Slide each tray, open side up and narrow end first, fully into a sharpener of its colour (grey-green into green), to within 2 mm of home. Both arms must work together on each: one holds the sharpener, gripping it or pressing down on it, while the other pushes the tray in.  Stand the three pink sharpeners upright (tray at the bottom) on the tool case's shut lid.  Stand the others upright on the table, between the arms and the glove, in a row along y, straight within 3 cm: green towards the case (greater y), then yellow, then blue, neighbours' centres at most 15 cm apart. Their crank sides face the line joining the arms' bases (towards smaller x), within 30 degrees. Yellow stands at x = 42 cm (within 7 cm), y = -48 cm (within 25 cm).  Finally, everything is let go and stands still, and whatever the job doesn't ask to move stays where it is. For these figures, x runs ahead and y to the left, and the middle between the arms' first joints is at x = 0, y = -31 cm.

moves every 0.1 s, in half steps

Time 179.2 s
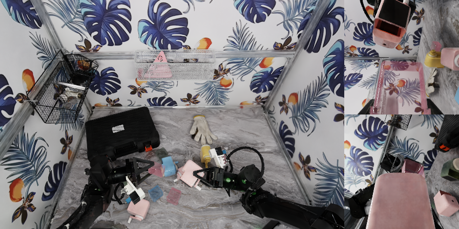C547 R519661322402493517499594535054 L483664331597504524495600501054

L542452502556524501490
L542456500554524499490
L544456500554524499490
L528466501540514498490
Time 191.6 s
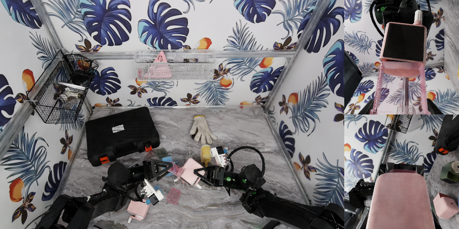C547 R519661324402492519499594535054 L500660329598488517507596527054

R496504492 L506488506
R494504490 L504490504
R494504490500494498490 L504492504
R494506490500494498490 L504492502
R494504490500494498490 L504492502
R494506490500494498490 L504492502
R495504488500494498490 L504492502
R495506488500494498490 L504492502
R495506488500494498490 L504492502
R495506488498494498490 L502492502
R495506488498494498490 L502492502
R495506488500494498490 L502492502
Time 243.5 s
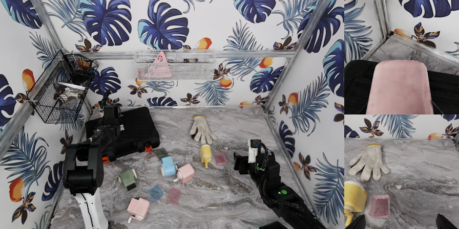C547 R577675352499545589600500501079 L413685413456551573586501551054

L500484498500500500514
L500482498500500500505
L500482498500500500520
L500480498500500500516
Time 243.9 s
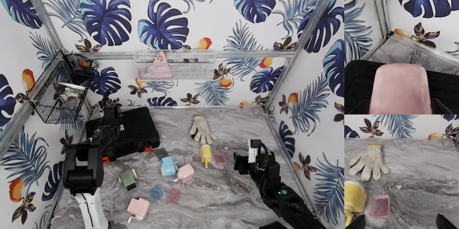C547 R577675352499545589600500501079 L413685413456551573586501551069

L500478498500500500511
L500478498
L513452477
L526428455
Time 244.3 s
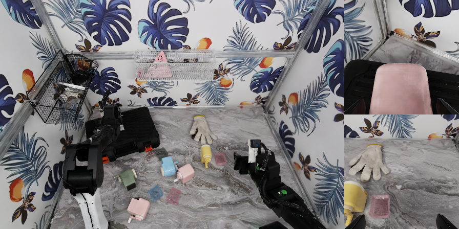C547 R577675352499545589600500501079 L414684412456552573586502551079

L539428430496496496500
L544440412492492492500
L551468404487488487500
L545508398477484483500
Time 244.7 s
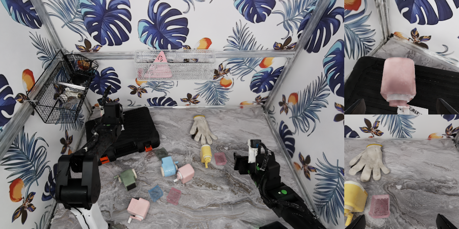C547 R577675352499545589600500501079 L419673404456551574586498552079

L539530394473482481500
L537536390471480479500
L522526411477482485500
L524520411479482485500
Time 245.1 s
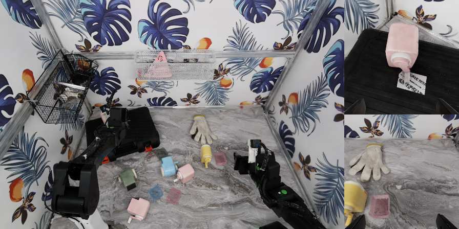C547 R577675352499545589600500501079 L427677392458563565582495558079

L527520405479482483500
L533524391477480481500
L524516411481484487500
L524516409481482487506
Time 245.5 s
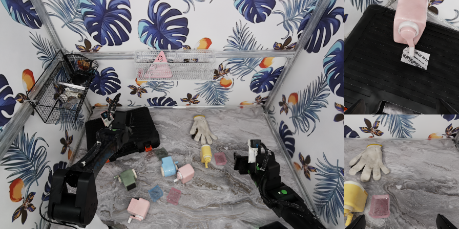C547 R577675352499545589600500501079 L432679382460571558577492563081

L525520403479480485506
L531524389475480483500
L523518407479484487500
L525518405479484487500
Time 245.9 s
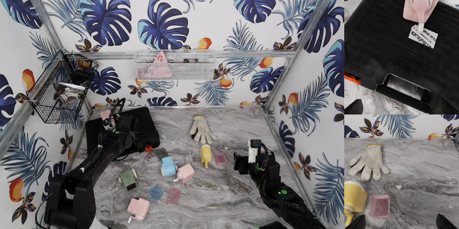C547 R577675352499545589600500501079 L437681372462577551572490569085

L527522399477482485500
L534526385473482481500
L525518405477486485500
L523520401477484485506
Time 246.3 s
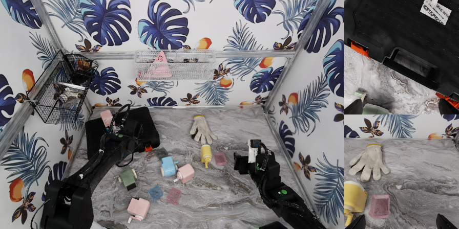C547 R577675352499545589600500501079 L442684362467584543567489573086

L525522397475482485506
L532526383471482483500
L523518401477486487500
L521518399475484487500
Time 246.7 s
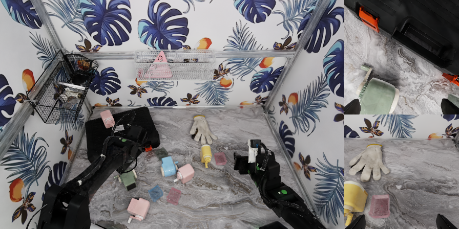C547 R577675352499545589600500501079 L448687352472589536561488578091

L521518393475482485500
L528522383471482483500
L519516401475486489500
L517516399475484489500
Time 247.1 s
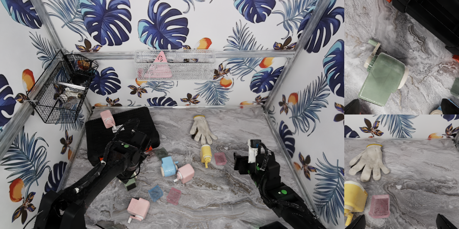C547 R577675352499545589600500501079 L454689343479593529556487582091

L519518393473482489500
L524522379471482485500
L515514399474486491500
L513514399472482491500
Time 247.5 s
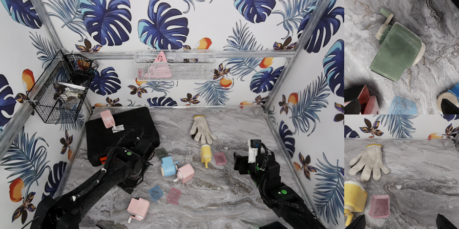C547 R577675352499545589600500501079 L459692332486597521550488586091

L515516395473482489500
L518520385469482488500
L509514398472484491500
L504510410474484493500
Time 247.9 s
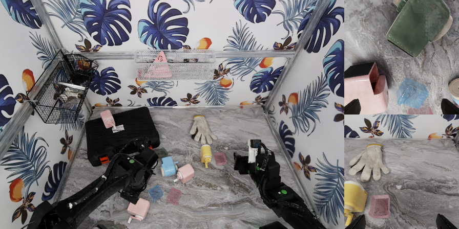C547 R577675352499545589600500501079 L465694322494599514544490589091

L500510416476484497500
L498510418476486499500
L496508424478490499500
L489506431478490501500
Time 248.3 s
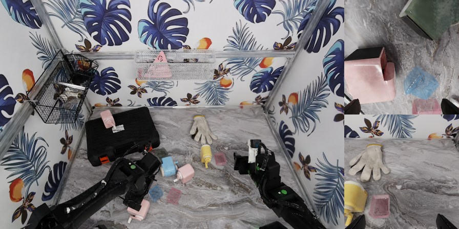C547 R577675352499545589600500501079 L468696317499600510540492591091

L487504437480492503500
L485504441482492505500
L483504441482494505500
L483504441482494505500
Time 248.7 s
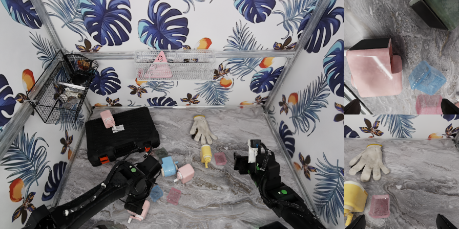C547 R577675352499545589600500501079 L470697313502600507537493593091

L483502443482494505500
L480502449484494507500
L476502455486496507500
L474500459486496509500
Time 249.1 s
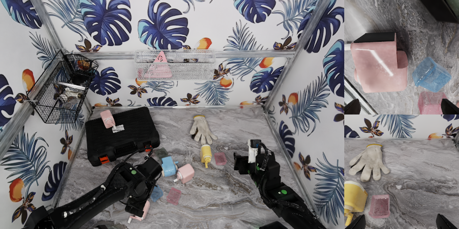C547 R577675352499545589600500501079 L471697311504600505536494593091

L474500461486498509500
L474500463486498509500
L474500463488498509500
L474500465488498509500
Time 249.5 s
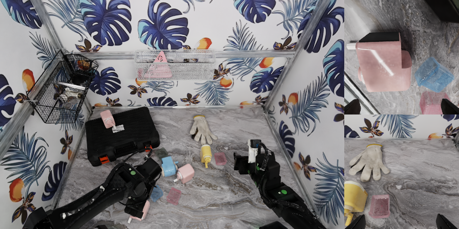C547 R577675352499545589600500501079 L470697310504600504535495594091

L477500471490500510500
L483500479490500510500
L489502485494500506500
L492500492
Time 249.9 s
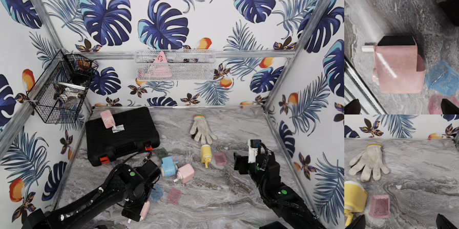C547 R577675352499545589600500501079 L468697307501600500535500594091

hold
hold
hold
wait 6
L500526500504498502500
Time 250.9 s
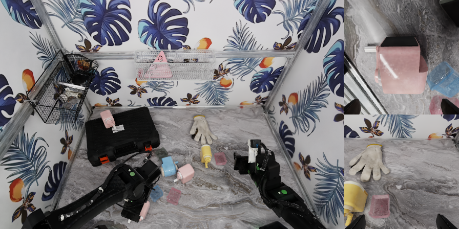C547 R577675352499545589600500501079 L467697306500600499535501594091

L498548498506494502500
L498550498506494504500
L504542510508494500500
L509534518510496498500
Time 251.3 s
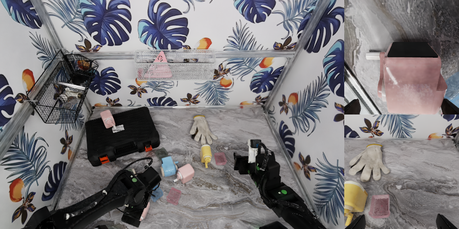C547 R577675352499545589600500501079 L466704303498600498533503594091

L505536518508496498500
L503534516506498500500
L503528514
L503524514
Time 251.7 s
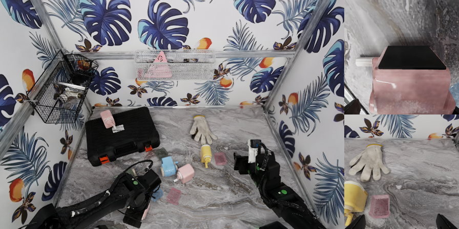C547 R577675352499545589600500501080 L467709304499600500533501594091

L503522512
L501522512
L502522510
L500518510
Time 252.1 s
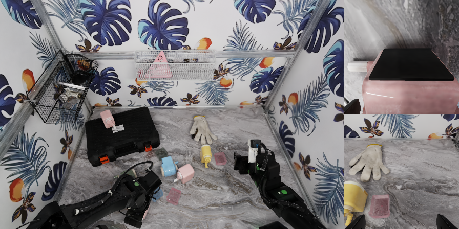C547 R577675352499545589600500501080 L467712304499600500533500594091

L500512510
L500506510
L498506508
L498506506
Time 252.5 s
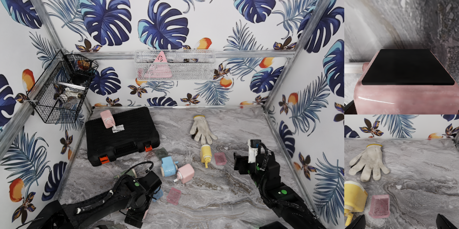C547 R577675352499545589600500501080 L467713305500600501533499594091

L498504506
L498502504
hold
hold
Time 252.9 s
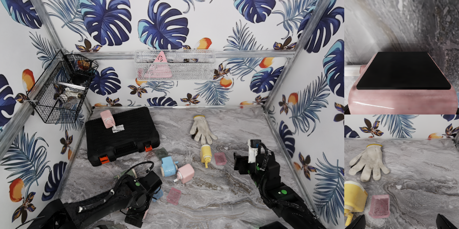C547 R577675352499545589600500501080 L467713306498600502533499594091

hold
hold
L500500500500500500460
L500500500500500500460
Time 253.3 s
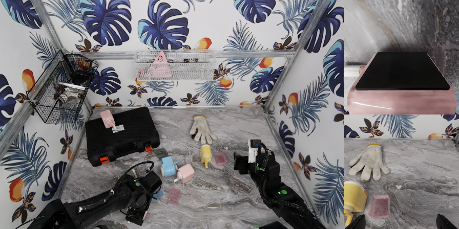C547 R577675352499545589600500501080 L467713306498600502533499594076

L500500500500500500460
L500500500500500500460
L500500500500500500460
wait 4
L500464500
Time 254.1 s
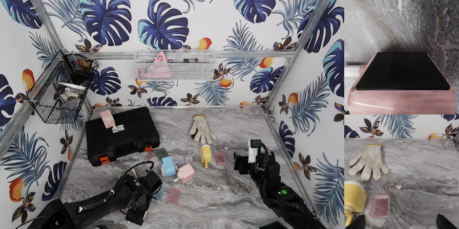C547 R577675352499545589600500501080 L467713306498600502533499594077

L500428500
L520398501500512500490
L538382504500524498490
L550410498498538502490
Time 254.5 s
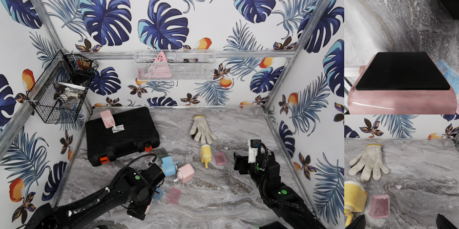C547 R577675352499545589600500501080 L472699308501600504538496592077

L554440493494546506490
L557468491492552508490
L562474497494554506490
L570476503498556500490
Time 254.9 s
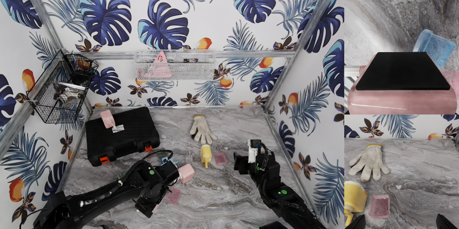C547 R577675352499545589600500501080 L481695308498600501557500582077

L576480506498556498490
L576484506498556498490
L578488506498558498490
L578488506498558498490
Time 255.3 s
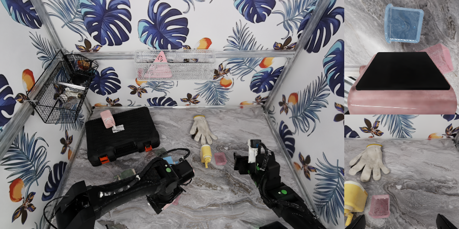C547 R577675352499545589600500501080 L492694310497600501577501564077

L580488506498558498490
L580488506498560498490
L580488504496560498490
L578490502496560498490
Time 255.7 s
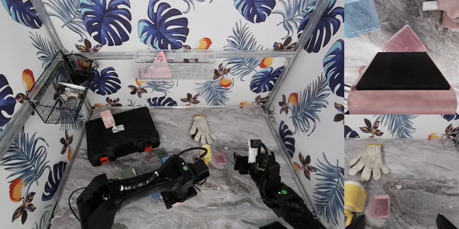C547 R577675352499545589600500501080 L507694312497600501593502537077

L578492502496560498490
L576498500496560498490
L578504500496560498490
L578514500496560498490
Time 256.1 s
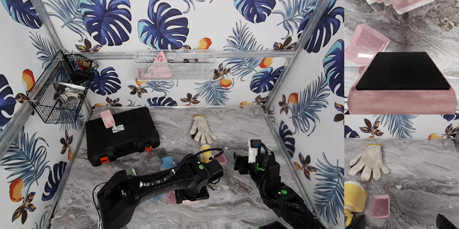C547 R577675352499545589600500501080 L519696313497600501599502511077

L580522502494560498490
L574536502496556498490
L564544501496552498490
L550538498496540496490
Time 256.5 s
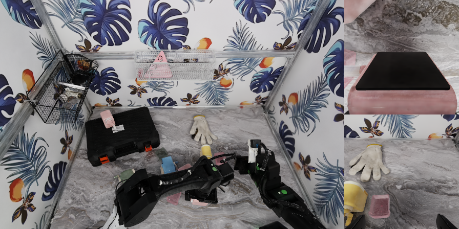C547 R577675352499545589600500501080 L527703314495600500599505488077

L540536498498528494490
L532530500498518490490
L528526499500512490490
L520530497498508492490
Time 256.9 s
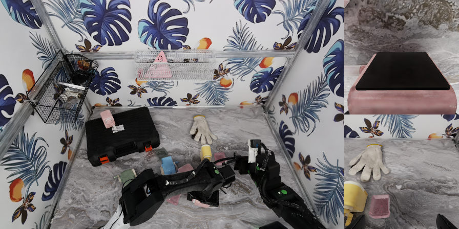C547 R577675352499545589600500501080 L530708315496600500598504478077

L514530495498506494490
L514528495498504496490
L514522495498504496490
L514520495498504496490
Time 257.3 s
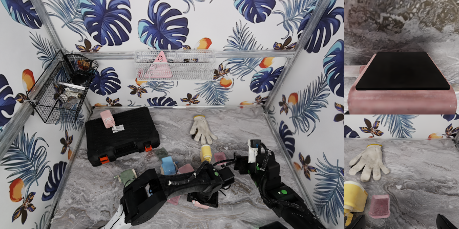C547 R577675352499545589600500501080 L531713315497600500597503478077

L512516495498504496490
L510512494498504496490
L510508494498504496508
L510508494
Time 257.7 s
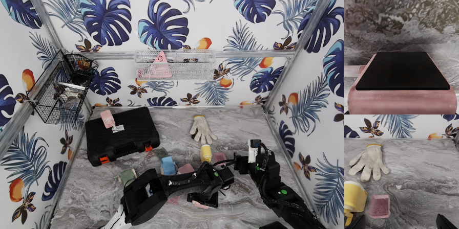C547 R577675352499545589600500501080 L531713315497600500597503478077

L510504494498504496514
L510502492498504496508
L508498492498504498511
L506496492498502498506
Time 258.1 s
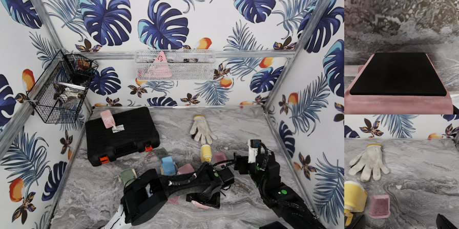C547 R577675352499545589600500501080 L531713315498600500597502477090

L506496494
L506496494
L506496494
L506496494
L506496494
L504496496
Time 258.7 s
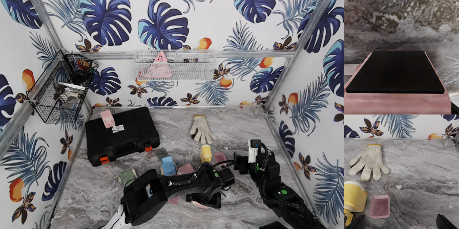C547 R577675352499545589600500501080 L532713314498600500597502477092

L504496498
L504496500
L504496500
L502496500
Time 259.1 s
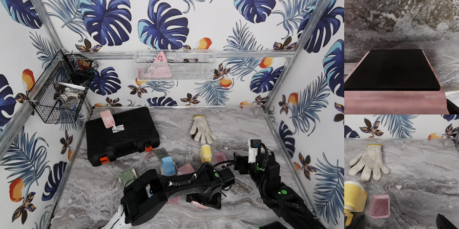C547 R577675352499545589600500501080 L532713314499600499597501477092

hold
hold
hold
R492504494498488492500 L500468500
R485506487497478486500 L500438500
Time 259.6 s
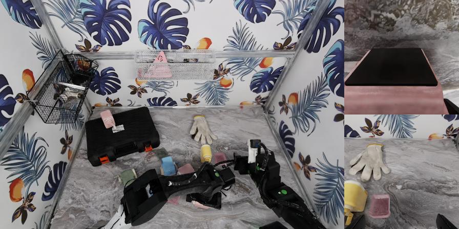C547 R577675351498545589600498503080 L532711314498600499597501476092

R481508485497474484500 L500432500
R477516479495468478500 L480428497510504496500
R473524473493462474500 L460428492522506493500
R471532469491456470500 L444438491537508488500
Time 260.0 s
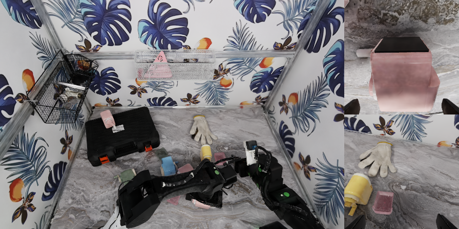C547 R574674350490544589598490515080 L531705313499600501597502475092

R468536466490454467500 L442452497547508482500
R466538466490452465505 L448472507555508477491
R464538464490450465505 L455484518559506475491
R464536464490450465500 L461484522561506473489
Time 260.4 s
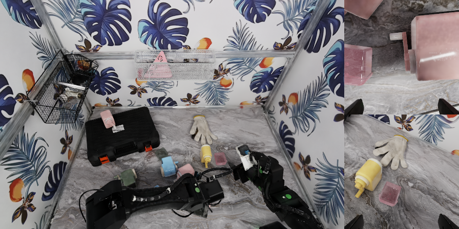C547 R569677346477549584589475539084 L517701308505597523595503468082

R466534462490450465500 L467478526562506469494
R466532464490450465500 L469474527564506467491
R466526464492450466500 L467474524564506467494
R464520466494450468500 L467480522564504467495
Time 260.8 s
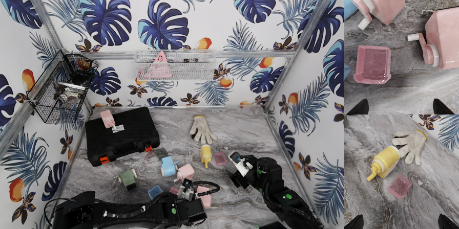C547 R566681342469555578575464555084 L509701307515589544593503462072

R464514466496450468500 L465484522564504467500
R462516464494448468505 L465492522564504465500
R462518464494448468505 L465494522564504465500
R464518462493448470500 L465500520562502463500
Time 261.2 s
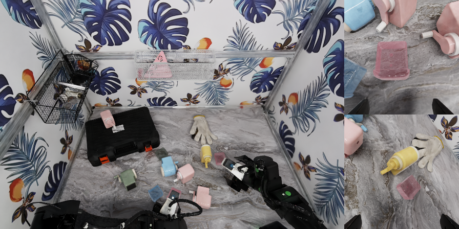C547 R561683338461562568551453572088 L498706306528570565589507455071

R464518462491448470500 L467500518562502461500
R466518460491448470500 L485486519546498464500
R466516460492448468500 L505466520532494465500
R468518458492450468500 L523454519520492469500
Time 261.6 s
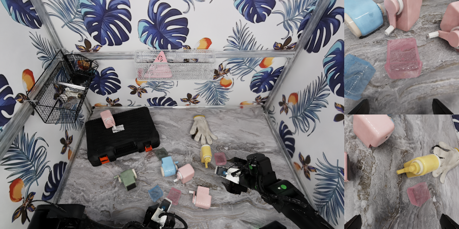C547 R556685334457571556525450583088 L494709306537554576588507452071

R468518458493450470500 L513466515513492477500
R472520459493452470500 L501480512509494486500
R476522461492452468500 L497486512508494490500
R478520461492452466500 L496490508506496492500
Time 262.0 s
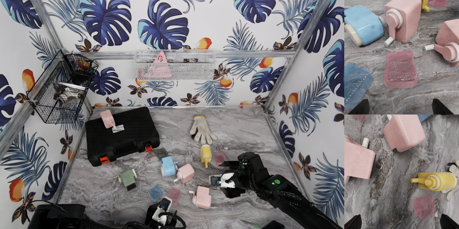C547 R551687330456578544497449586088 L495706308539549578589503454071

R480520463492454466500 L496494506504496496500
R480520461494454466500 L498496502
R482522459492454466500
R484522459492454464500
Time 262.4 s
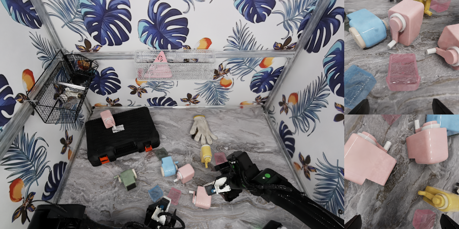C547 R546689326459585533469453583088 L495706308538547580589503455071

R488522461492456464500
R488522459492456464500
R490522459492456464500
R492520460492456464500
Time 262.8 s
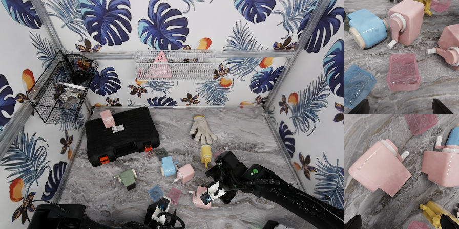C547 R541692323466591524445460573088 L495706308538547580589504455071

R492520460492456464500
R494520460492454462500
R494522460490454461500
R498522460490454459500
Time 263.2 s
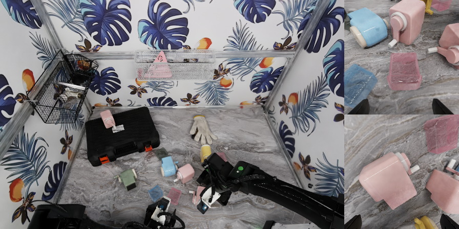C547 R537693320474595517427469561088 L494706308537547580590504456071

R500522458490456459500 L504498500
R502520458490458461500 L504498500
R508516462492462464500 L504498500
R512514467492468468500 L504498498
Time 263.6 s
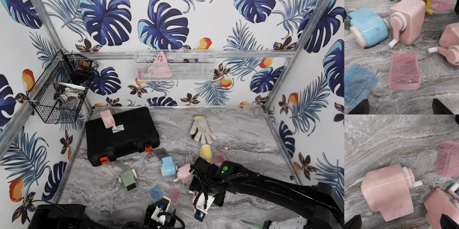C547 R531696316485598512411481542088 L494706308537547580590504456071

R519510473491478474500 L504498498
R519510475491480474500 L504498500
R519510473491480474500
R513512471491478474500
